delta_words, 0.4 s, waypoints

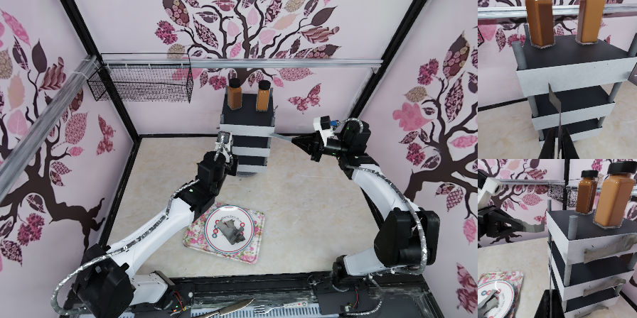R 209 538 517, -95 7 29, 29 -1 96, 2. L -23 550 486, 25 18 95, 97 3 -26, 6. Camera 870, 2 78 63, 100 -2 0

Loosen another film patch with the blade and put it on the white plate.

R right 20 down 4 near 9 tipnear 2 ccw 2 close 2 L left 7 down 44 near 50 tipnear 14 cw 6 tipleft 7 close 6
